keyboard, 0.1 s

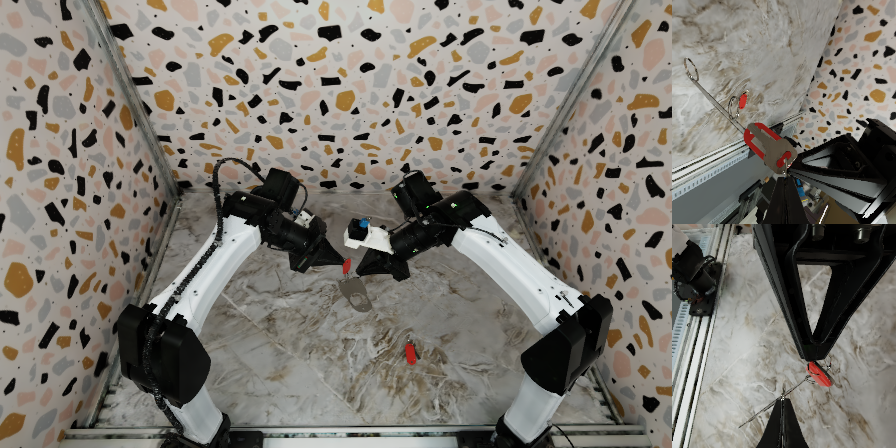R 70 624 398, -69 71 -9, -3 9 100, 2. L 20 612 417, 80 60 -1, 58 -75 31, 2. Camera 875, 2 77 64, 100 -2 0

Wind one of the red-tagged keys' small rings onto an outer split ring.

R> x2 L> x2
